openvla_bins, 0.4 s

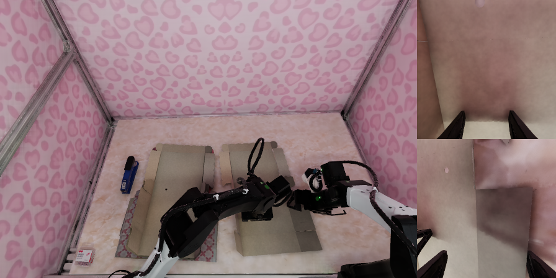R 328 239 890, -37 39 84, 93 21 31, 85. L 162 274 902, 5 47 88, 100 -6 -2, 48. Camera 897, -5 -63 -78

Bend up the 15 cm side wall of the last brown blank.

117 109 110 130 107 147 247 128 128 128 128 128 128 139
